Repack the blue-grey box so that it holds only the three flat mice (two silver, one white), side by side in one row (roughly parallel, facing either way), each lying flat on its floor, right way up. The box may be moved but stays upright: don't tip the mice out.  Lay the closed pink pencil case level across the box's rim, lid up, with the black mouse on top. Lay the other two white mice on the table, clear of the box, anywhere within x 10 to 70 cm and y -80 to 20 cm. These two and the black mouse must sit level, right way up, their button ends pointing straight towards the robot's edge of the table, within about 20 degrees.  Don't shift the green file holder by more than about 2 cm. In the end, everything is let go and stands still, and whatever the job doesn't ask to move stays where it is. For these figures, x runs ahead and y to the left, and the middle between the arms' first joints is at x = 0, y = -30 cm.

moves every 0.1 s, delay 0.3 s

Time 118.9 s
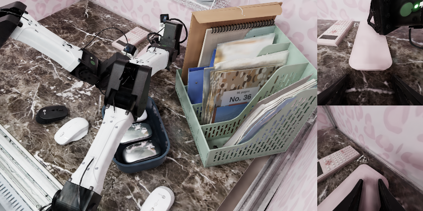C549 R505660477490543590599500511031 L480668438543553573586501449089

R495529484490502503500 L510500508
R496528484490502503500 L509500508
R496528483490502503500 L509500509
R496525484490502503500 L508498508
R497521486490502503500 L506496508
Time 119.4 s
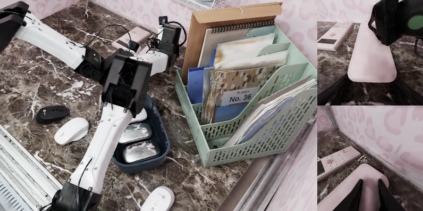C549 R504660475491540591599498511031 L482668442542553573586502449089

R497521487490502503500 L505496508
R498521488490502503500 L505496507
R498521489490502502500 L505496507
R498521489490502502500 L505496507
R498521489490502502500 L505497507
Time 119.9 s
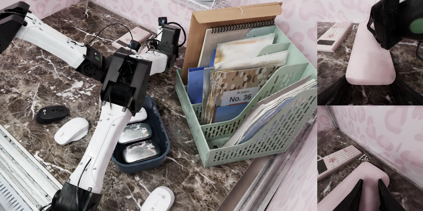C549 R504660474491540591599499511031 L483668442543554573586502448089

R498521489491502503500 L505496507
R498520490491501502500 L505497507
R498520491492501502500 L503497505
R498519493494501502500 L503497501
R499518494495501501500 L502497498
R499518495495501501500 L502497498
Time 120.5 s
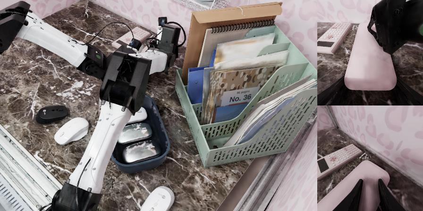C549 R504660472491543590599500510031 L483668444543554572586502448089

R499517496496500501500 L502497498
R499517496496500501500 L502497498
R499517496496500501500 L502497498
R499517496496500501500 L502497498
R499517496496500501500 L502497498
R499517496496500501500 L502497498
R499517496496500501500 L502497499
R499517496496500501500 L502497499
R499517496496500501500 L502497500
R499517496496500501500 L501497500
R499517496496500501500 L501497501
R499517496496500501500 L501497501
R499517496496500501500 L501498501
R499517496496500501500 L501497500
R501517496496500501500 L501498500500499499487
R503517496496500501500 L501498500500500499487
R508502494496502501500 L501498501500500499488
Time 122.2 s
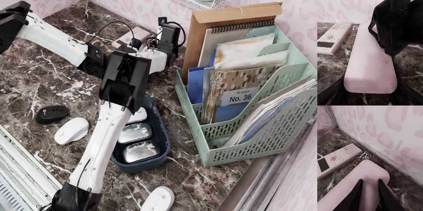C549 R503660472491544590600500510031 L483668445542554573586502448089

R512488491496504501500
R514477490496505501500
R518465489498506501500
R521452490501507500500
R523438492505507499500
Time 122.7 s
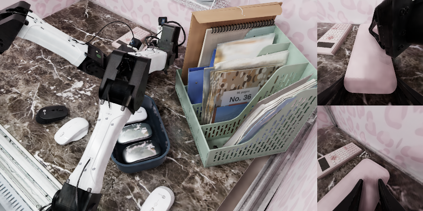C549 R504660471492547588600502509031 L483668445542554573586502448089

R520437499508506497500
R512430494511505496500
R505427487512505496500
R500423481512506496500
R504424494515504495500
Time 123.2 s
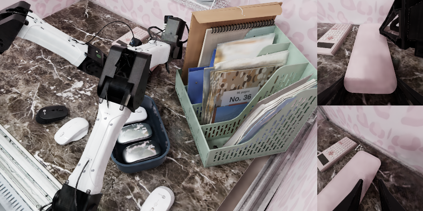C549 R508658463497558581600505500031 L484667445543554573586501448089

R507432507517503494500
R504439502515503495500
R498445489512504496500
R495437480512505496500
R499430492516504495500
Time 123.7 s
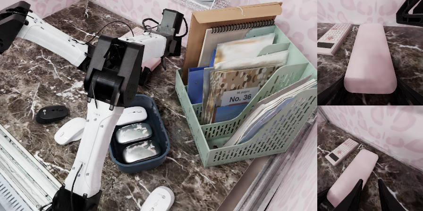C549 R507648454501561579600504495031 L484667445543554573586501448089

R500426493517504494500 L500496499
R497433489516504494500 L499492499
R494440481513505495500 L499489500
R497442492514504495500 L499489500
R499442491514502495500 L499484500
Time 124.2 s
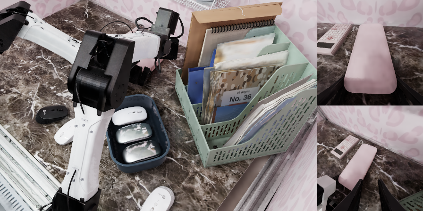C549 R504643441506564576599504489031 L484667445543554573586501448089

R499447485511500496500 L499479500
R498452474508499497500 L499475500
R500452486510498496500 L499475500
R505455484509497495500 L499471500
R505462480507495495500 L500468500
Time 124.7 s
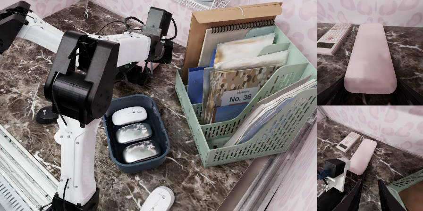C549 R500637428508567574599503486031 L484667445543554573586502448089

R503467471505493496500 L500465500
R502465482507494496500 L501467500
R502464483507493496500 L500472500
R500466481507492496500 L500477500
R501470472505491497500 L499481500
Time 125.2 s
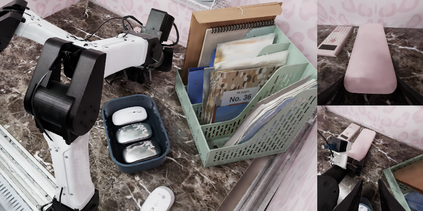C549 R500634414507573568599503486031 L483664445542554573586503448089

R502469482507492497500 L499481500
R502469483507492496500 L499480500
R500472480505491496500 L500481500
R500474471504491497500 L501486500
R502473482506492496500 L501494500
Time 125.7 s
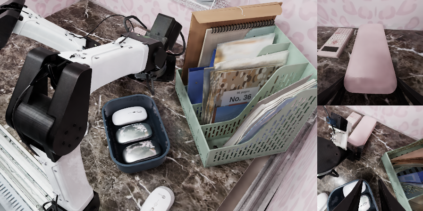C549 R499632399503578563600503492031 L483661445542554573586503448089

R501474482506491496500 L500502500
R500477480505491496500 L498506499
R501479472503491497500 L499505500
R502477481505492496500 L499505500
R501478482505491496500 L499505500
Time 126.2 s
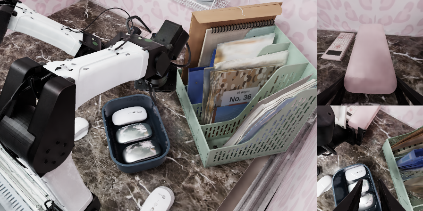C549 R499632386499583556600504497031 L484656445543553573586501448089

R501481479504490495500 L499505499
R502483471503491495500 L499504500
R503482481505492495500 L499504500
R502483481505491494500 L499504500
R502485479504491494500 L499504499
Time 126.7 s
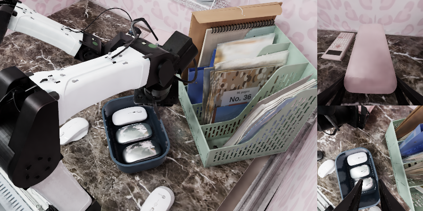C549 R498632371494587548600505502031 L484656445543553573586501448089

R504487472502491494500 L499504500
R504485482504492494500 L499504500
R504487481504492494500 L499504500
R505489477502491493500 L499504500
R506490469501492493500 L499504500
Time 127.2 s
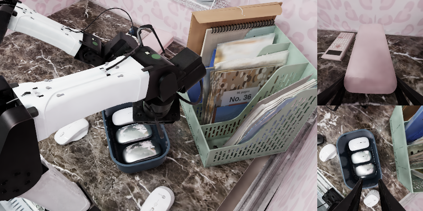C549 R498632356492591541600506508031 L484656445543553573586501448089

R507489480502492492500 L500503500
R506491478501492492500
R507492474500491492500
R508493468499492492500
R509493476500493491500
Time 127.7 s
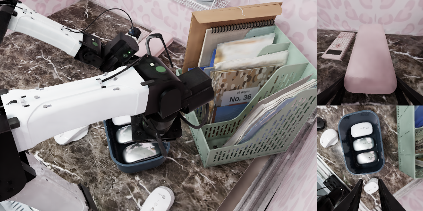C549 R497632343489593534599506514031 L483657445543554573586501448089

R507493481500492491500
R508493484501493492500
R510493485501494492500
R510494487501495492500
R510494491502495492500
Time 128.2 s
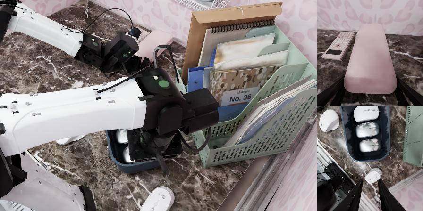C549 R496632330488596527598507519031 L483657445543554573586501448089

R510493494502496492500
R511493496502496492500
R512493496502497492500
R512493496503497492500
R512493496503498492500
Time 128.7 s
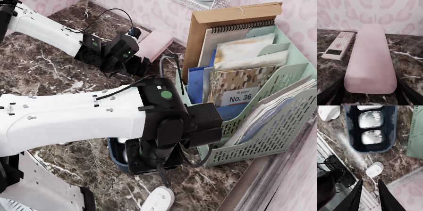C549 R496633323487597523597507523031 L483657445543554573586501448089

R512493499503498492500
R512493502503498492500 L501498500
R512493504504499492500
R512492505504499492500
R512492505504500492500
